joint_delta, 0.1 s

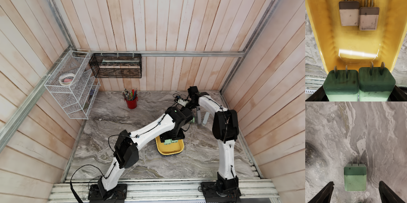R joints 10 132 109 -50 -16 -42, 498 -171 53, 22 32 -92, 81 -58 -1, 73. L joints -56 123 121 -87 0 -64, 232 -41 152, 1 -2 -100, 14 -99 2, 84. Camera -83 71 880, 63 -2 -77, -2 -100 0

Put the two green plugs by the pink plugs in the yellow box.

R500500500500500500499 L509530510505503504459
